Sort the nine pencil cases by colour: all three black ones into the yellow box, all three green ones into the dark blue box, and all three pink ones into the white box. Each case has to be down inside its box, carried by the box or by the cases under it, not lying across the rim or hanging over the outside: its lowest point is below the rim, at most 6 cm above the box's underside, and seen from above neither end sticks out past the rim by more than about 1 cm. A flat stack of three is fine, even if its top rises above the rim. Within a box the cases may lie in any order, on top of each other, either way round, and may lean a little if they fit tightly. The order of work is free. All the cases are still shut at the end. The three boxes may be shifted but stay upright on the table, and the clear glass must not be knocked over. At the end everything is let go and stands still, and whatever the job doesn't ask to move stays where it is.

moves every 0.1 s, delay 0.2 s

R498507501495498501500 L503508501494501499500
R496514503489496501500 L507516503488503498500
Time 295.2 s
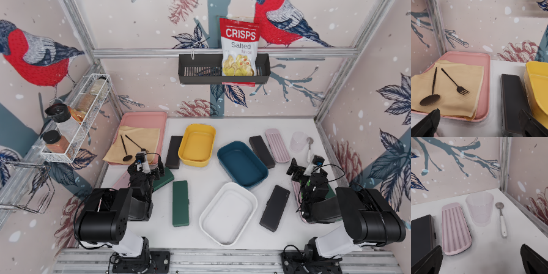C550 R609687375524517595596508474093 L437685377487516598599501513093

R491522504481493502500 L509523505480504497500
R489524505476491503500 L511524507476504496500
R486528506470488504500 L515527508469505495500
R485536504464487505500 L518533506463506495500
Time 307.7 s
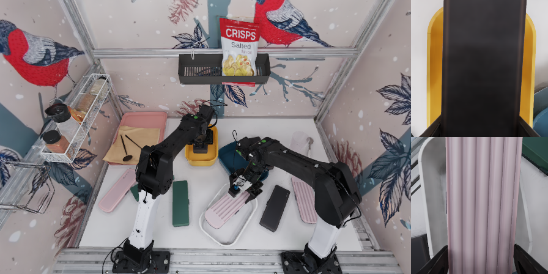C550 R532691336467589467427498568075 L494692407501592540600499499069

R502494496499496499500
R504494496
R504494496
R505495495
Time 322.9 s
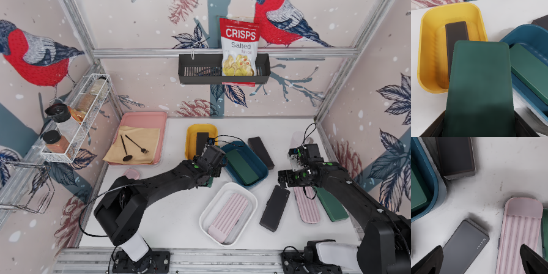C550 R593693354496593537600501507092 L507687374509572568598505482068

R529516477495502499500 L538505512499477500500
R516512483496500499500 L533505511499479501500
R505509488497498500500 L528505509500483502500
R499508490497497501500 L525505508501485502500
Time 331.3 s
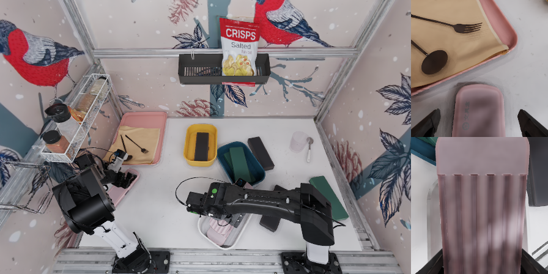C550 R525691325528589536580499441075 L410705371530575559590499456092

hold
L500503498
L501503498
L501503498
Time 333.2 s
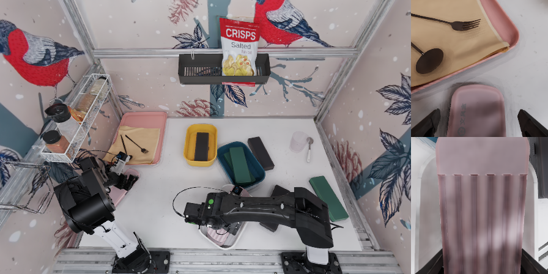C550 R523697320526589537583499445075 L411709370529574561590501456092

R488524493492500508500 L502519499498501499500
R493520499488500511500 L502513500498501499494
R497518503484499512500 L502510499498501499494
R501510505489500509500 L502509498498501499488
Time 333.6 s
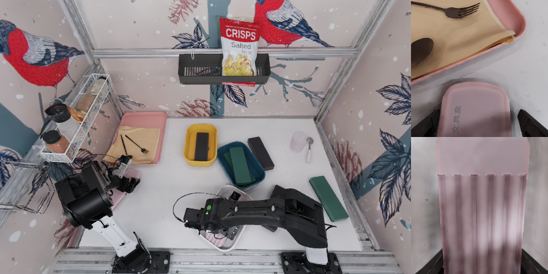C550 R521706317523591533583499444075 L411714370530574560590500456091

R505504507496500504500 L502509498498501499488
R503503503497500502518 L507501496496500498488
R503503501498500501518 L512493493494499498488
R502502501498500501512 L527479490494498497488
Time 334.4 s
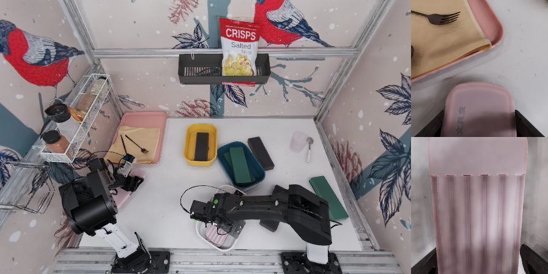C550 R523709319518595526583499444092 L421708368532576557589497455076

R514443522499490498500 L563467477497493501500
R528444538500484501500 L560469480499491501500
R542450548501478501500 L557471482501490501500
R560466547501474501500 L555470486504490500500
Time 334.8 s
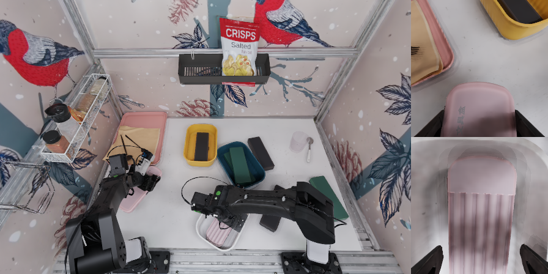C550 R525701323518595525586497449092 L445694362533575558587500451076

R569479540501472501500 L553468491506489500500
R572490530501471502500 L551474494507489499500
R569494524502470503500 L551478495507488498500
R566497519503471504500 L555477497509488496500
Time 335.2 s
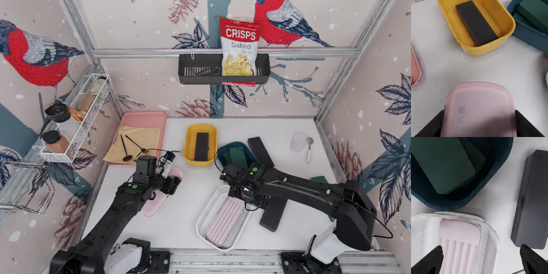C550 R547691337513596526593497464092 L470685355535572560585502448076

R564499517504471504500 L561473500512489493500
R559499516505472504500 L570474501513490491500
R554499516506473504500 L576475501513491489500
R550499517507473504500 L580481498512493488500
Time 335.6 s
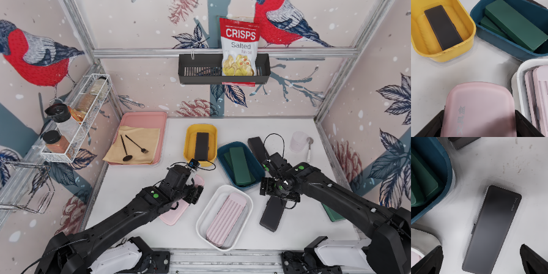C550 R575692341507596526598498480092 L492685346537572559584503445076

R549500517507474503500 L581486497511494488500
R551499518509474501500 L572491497509495489500
R553498519510473500500 L565493498508496490500
R560500518509474499500 L545492502506496492500
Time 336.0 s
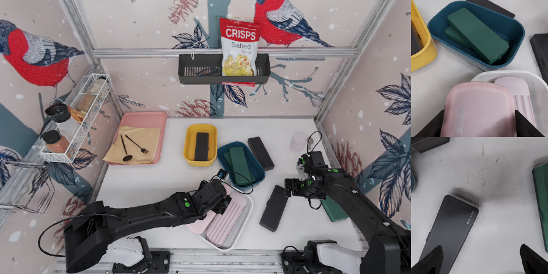C550 R597694343502596527600500494092 L518688339541568560581503441076

R565503517508474499500 L532491505505496494500
R562501518507478498500 L518487508505496495500
R559496521508480498500 L511485510505495495500
R543494520508485498500 L508484510505496495500
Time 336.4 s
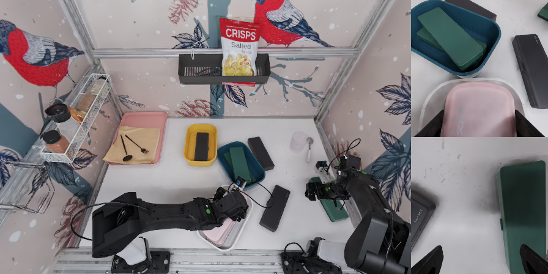C550 R619699342497597525600502506092 L531692336544567560580502440076

R529494517507490498500 L507484510505496495500
R514493514506494499500 L507485510505496496500
R506492513506496500500 L507485510505496496500
R504491513506497500500 L506487508504497497500
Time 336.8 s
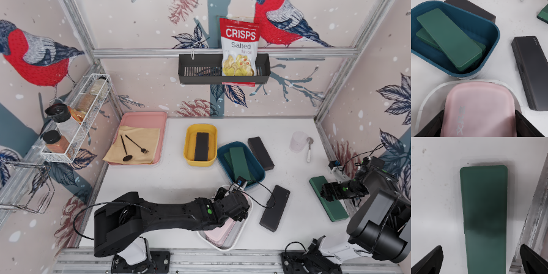C550 R633700344495597526599500517092 L532691336544567560580501441076

R503491512506498500500 L504492505503498498500
R503491511506499500500 L501497502
R503491511506499500500
R503492510505500500500
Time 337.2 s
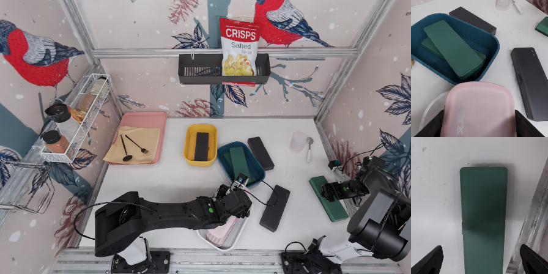C550 R633700345495597526598500519092 L534688338544563564582501443076

R503495507504500500500
R501497504
hold
hold
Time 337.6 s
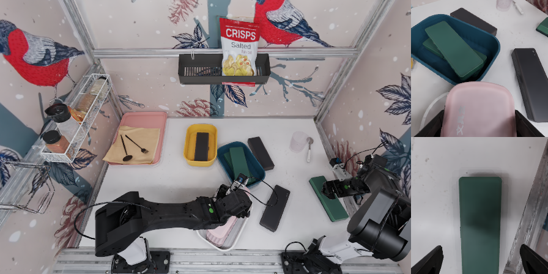C550 R634699347495595530598499520092 L534688338544562565582501443076

hold
hold
L491502499499496501500
L481502499499492502500
L485512498499494501500
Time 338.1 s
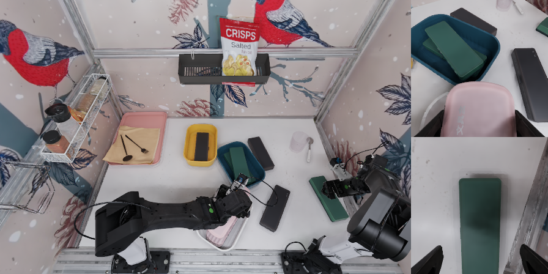C550 R634698347495595530598499520092 L534688338544562565582501443076

L490520497499497500500
L489528491495499502500
L487534487491500505500
L488534489487500507500
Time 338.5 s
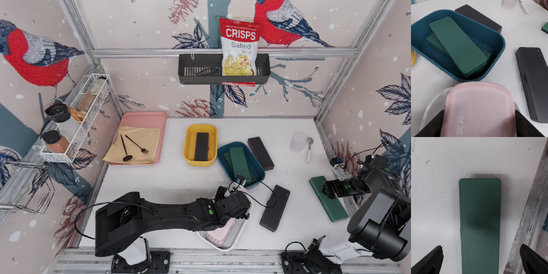C550 R634698347495595530598499520092 L532690338541563566585500447076

L489536491484501510500
L492531498487501509500
L498521506492501507500
L498511506496500503518
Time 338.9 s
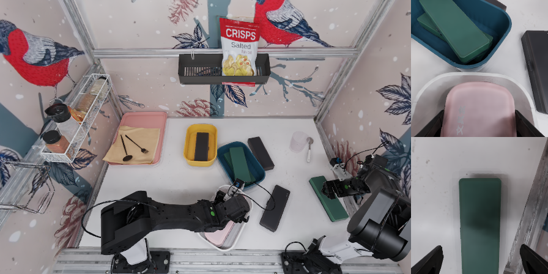C550 R634698347495595530598499520092 L530698335537571560585500447076

L498506503498500502518
L496505500498501502513
L496505500498501502500
L491497497497502505500
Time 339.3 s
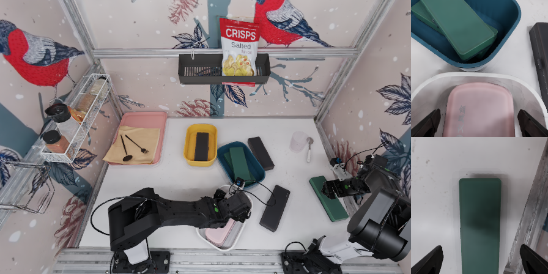C550 R634698347495595530598499520092 L531701337535574558585500448092

L486489494496503507500
L486477495493503509500
L487466496491503510500
L500460503488501508500
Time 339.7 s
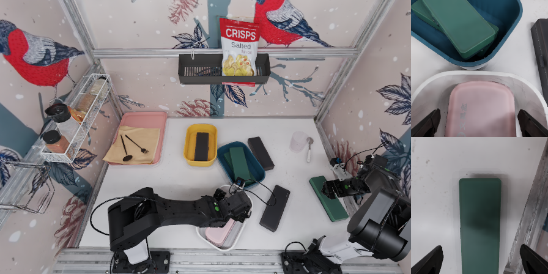C550 R634698347495595530598499520092 L530700337533576556585502447092

L508464506486500508500
L525485500485499509500
L537511491484499512500
L546537478484498515500
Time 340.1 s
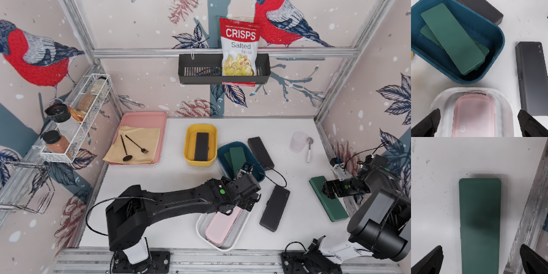C550 R634698347495595530598499520092 L537682341533579552585499447092

L550545468485498514500
L548542466487498512500
L543538470488498510500
L530530480491497508500
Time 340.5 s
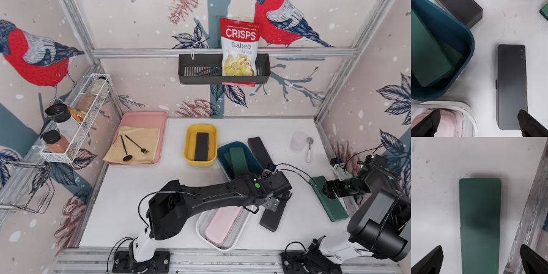C550 R634698347495595530598499520092 L558689338526587542585500447092

L520526485493497507500
L508520490495498506500
L504515493496499504500
L497512494497500504500
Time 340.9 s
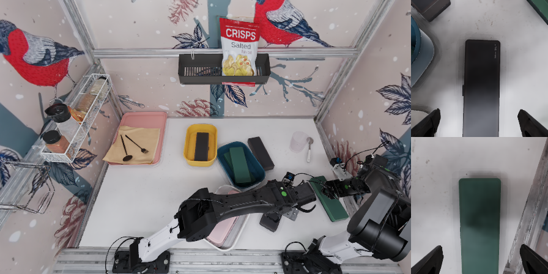C550 R634698347495595530598499520092 L573696333524589538586499448092

L495510494497500504500
L494510494497500505500
L494510494497500505500
L493511494497500505500
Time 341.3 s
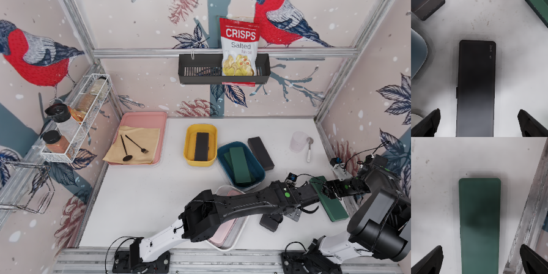C550 R634698347495595530598499520092 L575697332524590537586498449092

L492512494497500505500
L493511495497500504500
L494509496498500503500
L496507497
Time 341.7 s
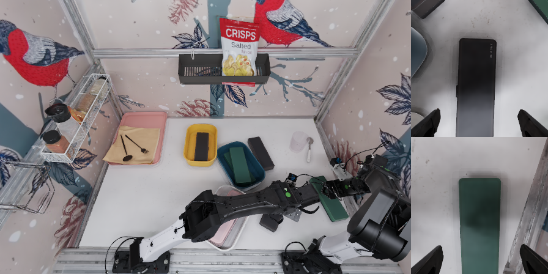C550 R634698347495595530598499520092 L575698332523590536586499449092

L496505499
L498503499
hold
hold
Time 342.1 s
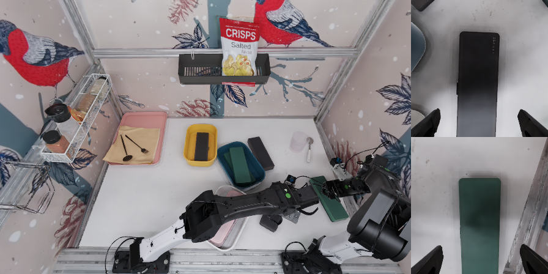C550 R634698347495595530598499520092 L573700331521591535586500449092

L501498501
L501498501
L501498501
L501498501
L501498501
L501498501
L501498501
L503510504
L506523506500501499500
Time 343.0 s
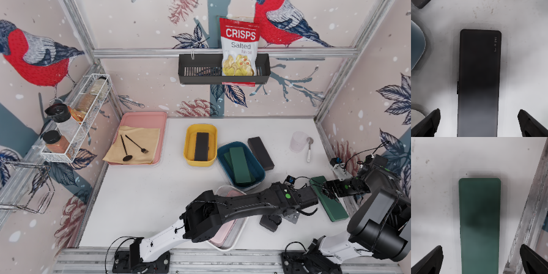C550 R634698347495595530598499520092 L573700331520592535586500449092

L505531507
L504536505
R501511501501500499500 L501536503
R502521501502501498500 L500533503
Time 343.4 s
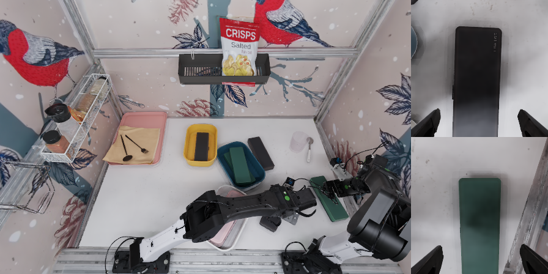C550 R634698347495595530598499520092 L574706331521591535586499449092

R502528502 L499525503500501500494
R504529505 L500518504500501501494
R505529506502500499500 L501510504500501501488
R503531504501501500500 L499508503500501502488
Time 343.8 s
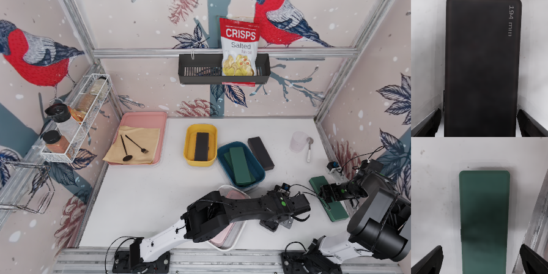C550 R633704346495595531598498520092 L572715330520592534586500449089

R500527500499500501494 L499506503500501501488
R499521499499500502494 L499504504500501501488
R500513500499500502488 L497488503501499502488
R499509500498500502488 L494471501501498502488
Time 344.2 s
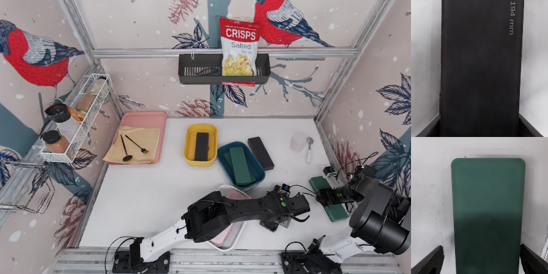C550 R633713345495595530598499520088 L573716330520592534586501448072

R499506500498500502488 L489450500502496503494
R499506499498501502488 L486432498504495503494
R496493499497501503488 L482412507507491499494
R494480498496502503488 L479397514510488496504
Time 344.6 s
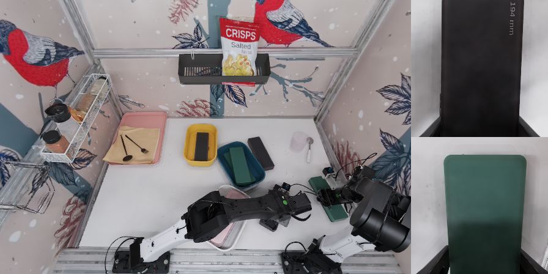C550 R633714346495595530598498520071 L571712330516593533586503449069

R483465500496502503494 L471400526511487493500
R474453504496502502494 L464410538511488491500
R455447514498501500494 L449434550508488492500
R442449519499501500504 L440454563505488493500
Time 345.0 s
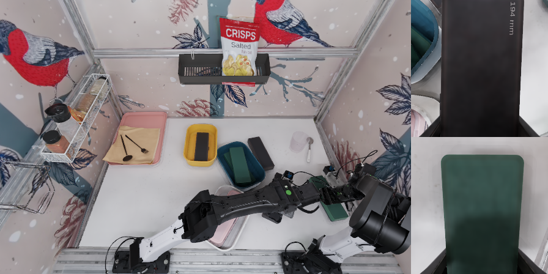C550 R631709346494596528598501519068 L568690333517590540590503456069

R433458521498501500500 L437473569504489495500
R432464522498502500500 L442482567503491495500
R433469526499503500500 L447488562502494495500
R431470530501503499500 L449491559501495495500
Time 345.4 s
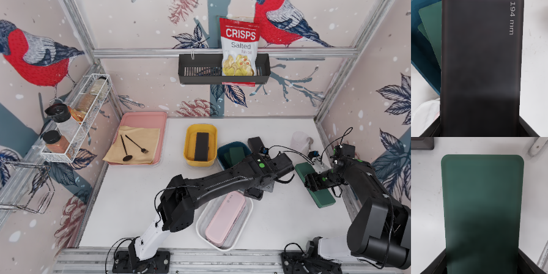C550 R611694354493596528596499527068 L548681352512589544596502471069

R429478533502502500500 L449493559501496495500
R427485535502502500500 L447495560501495496500
R426494534502501501500 L447495560502496496500
R425498535502500501500 L448495560502496496500
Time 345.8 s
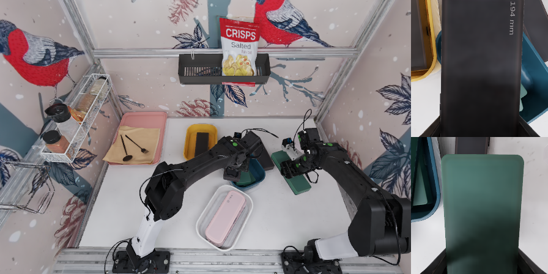C550 R585685364491595529594499534068 L527686373506591541598502482069

R426505535502500501500 L449501558501496497500
R426509537502499501500 L450507558500496499500
R435511533502499501500 L460510553499497499500
R443512530502499500500 L467509547500497500500
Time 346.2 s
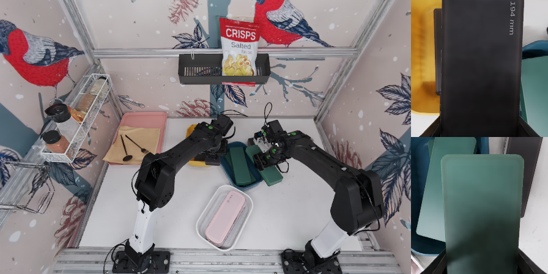C550 R559687373488596527592500540068 L507687392503591541600500492069

R461508523 L480503533
R474505519502500500500 L488498524502499499500
R488501512 L497494513
R494499509 L501492508
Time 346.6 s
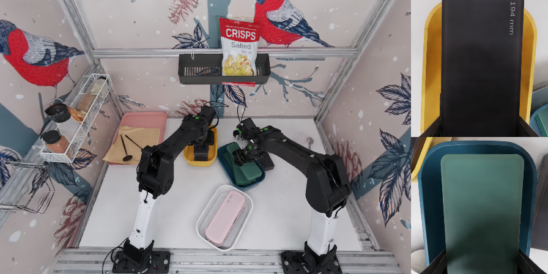C550 R542692380487596525590501544068 L494693406499592539600501499069

R496498506 L503492505
R497498506 L503492505
R497499506 L503492505
R497498506 L502492505
R497499505 L502494504
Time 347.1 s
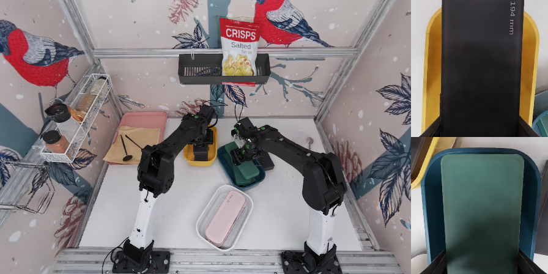C550 R540692381487596526590501544068 L494693408500592539600501499069

R498500502 L501497502
hold
hold
hold
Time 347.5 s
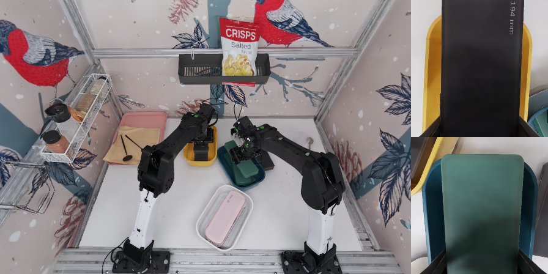C550 R540692383487595527590500543068 L495692409501591541600500498069

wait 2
R500512498 L500503500501501499500
R500522496501500499500 L499506500502502498500
R501529495 L498517500502502499500
R501529494 L497523499
R501520498501500500500 L497524502502501499500
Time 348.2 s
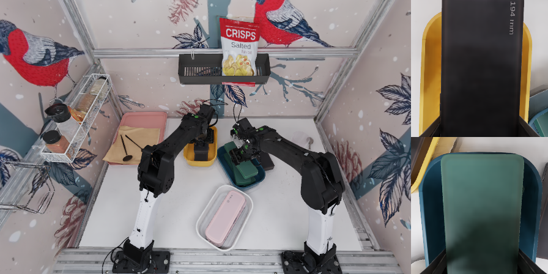C550 R540695382488596527590499543068 L495695408502592540600500497069

R501515500501500500500 L498524504502500499500
R502513497499500500525 L497522503
R504512495498500499525 L497525501
R504511495497500499515 L496524498499499500500
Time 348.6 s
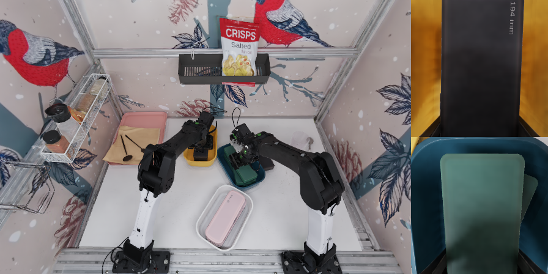C550 R540700381488595528590498543073 L494703407502592539600500495069

R503509496 L496519498
R504493495 L496512499499500500525
R504476494 L495509497499500501525
R501456500503501502500 L495508497499499501516
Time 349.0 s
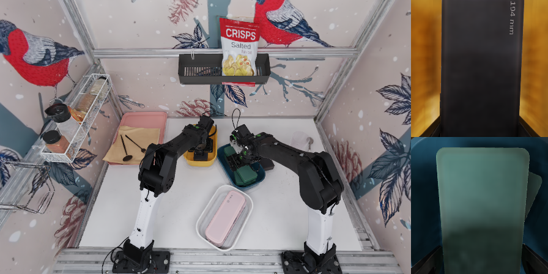C550 R540701381489596527590498543092 L494709407502592539600500495073

R496439508509503504500 L495508496
R498436518518504509500 L497492493498499501500
R500435525525505512500 L498476490
R515448534530505514500 L498461480496500501500
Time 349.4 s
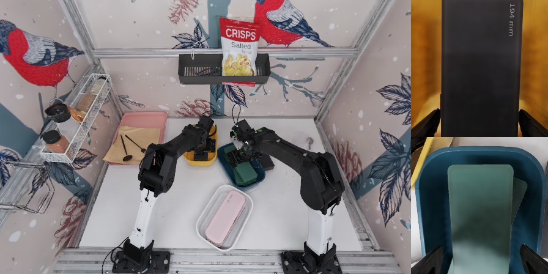C550 R539693382488595529591498542092 L494709407502592539600500495092

R527461542532505515500 L499447475497500501500
R547485549529506513500 L494436461500502499500
R557497554528505512500 L493428449503503498500
R556506550527504510494 L480438438504504497500
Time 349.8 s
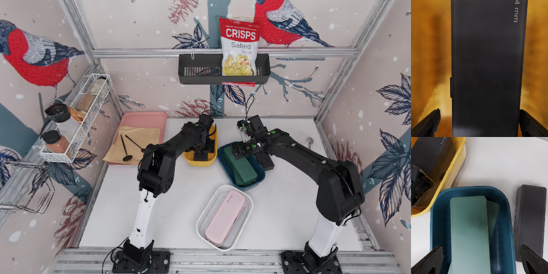C550 R545683389481584551593499536092 L493704403500594534600502495092

R552509545526502508494 L467454435504503497500
R540510536522501506500 L454478433501503498500
R531515530517500504500 L448491436500503498500
R520519517510499502500 L444498439499503498500
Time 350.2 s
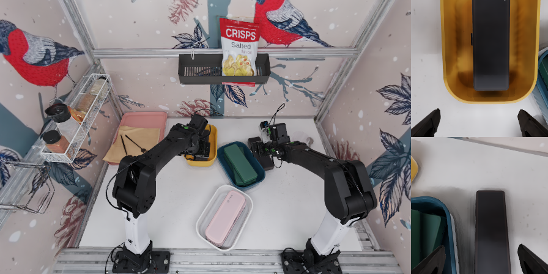C550 R568692401484573566597499525087 L486687383503593536600501491092

R513520507504499500500 L444499439500504499500
R505508503503498500500 L446500440500505499500
R502499504504498501500 L447501441500505498500
R501496503504498501500 L453502449500504499500
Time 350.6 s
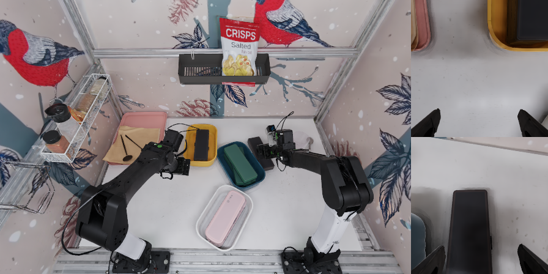C550 R575701404485570570597499522087 L465688362502595532600501491092

R501497502503498501500 L460504454500504500500
R501498501502498501500 L475503467500504500500
R501498501 L483502477501502500500
R501499501 L494501487
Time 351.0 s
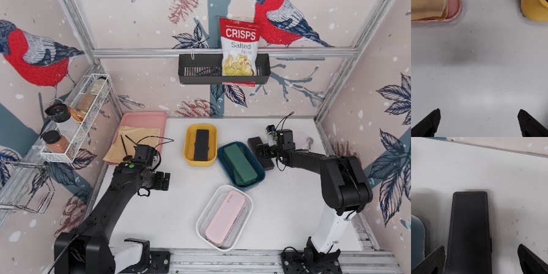C550 R575701405484569571597499523087 L448688348502594534600500493092

R501499500 L499502490
L502502492
L502501493
R500498501 L501501494
